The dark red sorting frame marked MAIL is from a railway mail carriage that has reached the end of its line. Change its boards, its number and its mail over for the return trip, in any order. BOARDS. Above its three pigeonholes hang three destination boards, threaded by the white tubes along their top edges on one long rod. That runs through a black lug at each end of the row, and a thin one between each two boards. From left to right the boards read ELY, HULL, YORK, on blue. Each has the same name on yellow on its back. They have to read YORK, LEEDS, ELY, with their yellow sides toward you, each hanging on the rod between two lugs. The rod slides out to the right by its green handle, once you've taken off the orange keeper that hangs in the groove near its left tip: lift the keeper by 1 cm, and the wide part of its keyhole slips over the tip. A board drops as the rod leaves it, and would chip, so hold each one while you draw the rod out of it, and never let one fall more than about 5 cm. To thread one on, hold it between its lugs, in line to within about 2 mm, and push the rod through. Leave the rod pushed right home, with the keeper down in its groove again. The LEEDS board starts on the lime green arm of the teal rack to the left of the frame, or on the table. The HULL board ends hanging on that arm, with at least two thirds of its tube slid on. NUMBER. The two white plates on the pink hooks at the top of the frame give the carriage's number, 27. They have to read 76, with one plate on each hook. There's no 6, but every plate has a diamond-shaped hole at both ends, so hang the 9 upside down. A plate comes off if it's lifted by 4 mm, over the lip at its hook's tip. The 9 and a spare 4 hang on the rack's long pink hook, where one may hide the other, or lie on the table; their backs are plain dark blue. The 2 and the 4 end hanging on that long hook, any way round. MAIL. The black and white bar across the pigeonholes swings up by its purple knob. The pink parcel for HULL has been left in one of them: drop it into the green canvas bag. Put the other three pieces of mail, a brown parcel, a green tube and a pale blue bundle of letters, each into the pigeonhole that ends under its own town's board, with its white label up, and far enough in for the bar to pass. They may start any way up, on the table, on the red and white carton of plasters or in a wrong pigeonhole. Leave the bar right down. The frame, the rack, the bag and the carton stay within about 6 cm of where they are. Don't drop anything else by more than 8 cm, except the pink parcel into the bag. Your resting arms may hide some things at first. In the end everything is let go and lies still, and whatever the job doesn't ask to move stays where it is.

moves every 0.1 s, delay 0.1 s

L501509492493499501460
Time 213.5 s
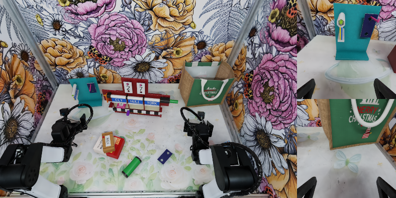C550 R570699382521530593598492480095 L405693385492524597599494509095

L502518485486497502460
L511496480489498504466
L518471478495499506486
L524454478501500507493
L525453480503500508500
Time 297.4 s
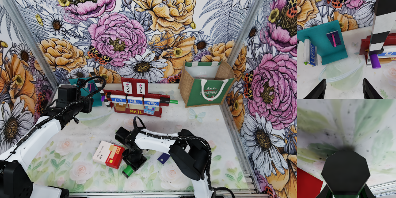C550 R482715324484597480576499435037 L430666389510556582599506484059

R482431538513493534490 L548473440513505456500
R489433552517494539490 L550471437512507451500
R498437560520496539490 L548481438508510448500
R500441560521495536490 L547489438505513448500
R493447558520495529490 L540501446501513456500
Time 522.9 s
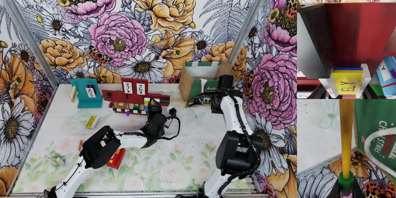C550 R592679390523585547511450586017 L508682400485500599499600500054

R506500500500502496490
R506500500500502496490
R506500501500502496490
R506500501500502496490
R506500501500502496490
R505500501500501497490
R505501501500501497490
R505501501500501497490
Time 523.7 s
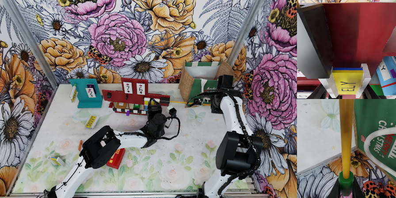C550 R592678390524585547511449585017 L508682400485500599499600499054

R505501501
R505501500
R505501500
R505500500
R504500500
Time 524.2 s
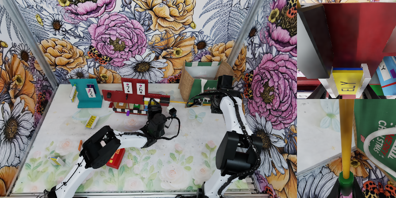C550 R592678390524584548511449585017 L508682400485500599499600500054

R504500499
R503500499
R502501499
R502501499
R502501499
R502501499
R502501499
R502501499
R502501499 L500500499500499499521
L500500499500499499521
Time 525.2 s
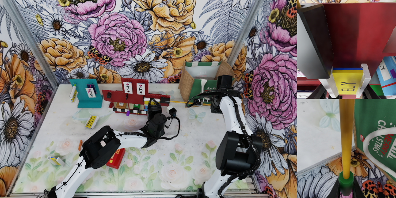C550 R592678390525584548510448585017 L508682400485500599499600499059

L502499495501499499516
L503498491501499498500
L502496480501498496500
L500494469501497495500
L503501461497501494500
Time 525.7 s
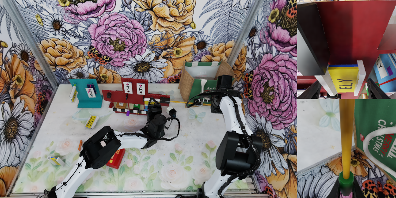C550 R592678390526584548510448585017 L508684399484501599498600499074

L505505459493505493500
L479501471488505486500
L452495485484504478500
L432495487481500473500
L426498487479496469500
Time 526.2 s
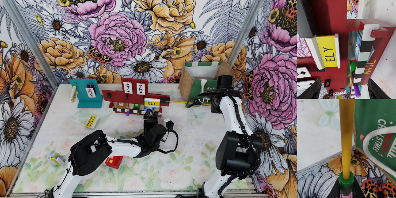C550 R593678390526584548510448585018 L501689385491517598504599483075

L432511482477495469500
L438525478474495471500
L439533484472493472500
L438534490470491472500
L436532497470487470500
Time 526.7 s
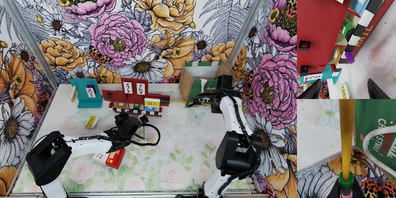C550 R593678390526584548510448585018 L468694381493550586541580457075

L437530499469485468500
L438521500471483465500
L440513501472481462500
L441508499476478461500
R498501500 L443504498478477462500
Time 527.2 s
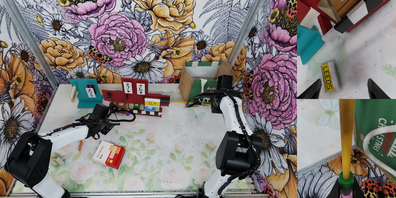C550 R593678390526584548510448585018 L436704384497580561580538454075

L453497499486479467500
L461491502492482471500
L480497505496488479500
L491503507497493485500
L503508507497498491500
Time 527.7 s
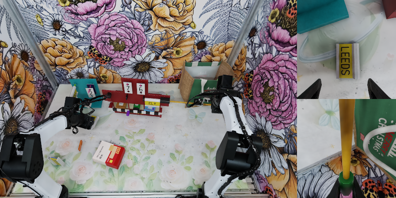C550 R593678390527584548510448585018 L417706385508586551597506475075

L508512507497500494500
L506505507499500497500
L504498508
L503494509503500498500
L503494509503500498500
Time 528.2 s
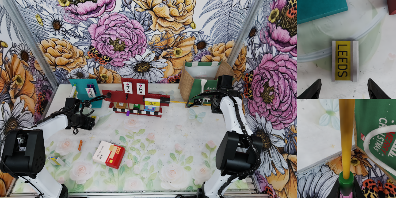C550 R593678390527584548510449585018 L418710384510588547597502475075

L504494508502500498500
L503495507
L502497505
hold
L501502499
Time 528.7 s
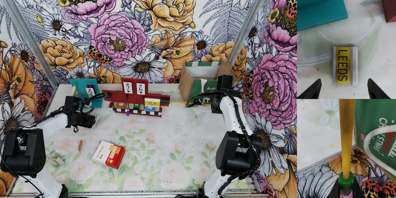C550 R593678390527584547510449585018 L419708387512587549597501475075

hold
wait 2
L501508507501500500500
L502515515503500500500
L502519518503499500500
L502518518503499501500
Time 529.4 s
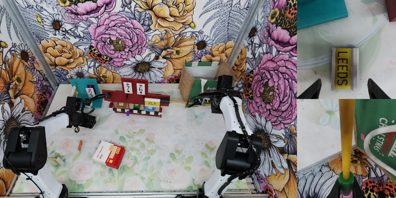C550 R593678390527584547510449585018 L419712388512587548597500476075

L503515514502500500500
L504515511501500501500
L503509508
L502503505
L500498504
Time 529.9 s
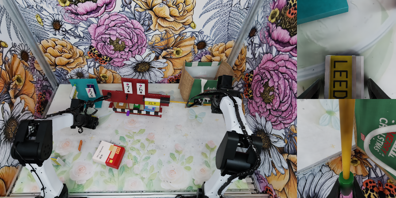C550 R593678390527584547510449585018 L420719392512587547597500476075

L499499503
L499499502
L499499502
L499499502
L499500501501500501469
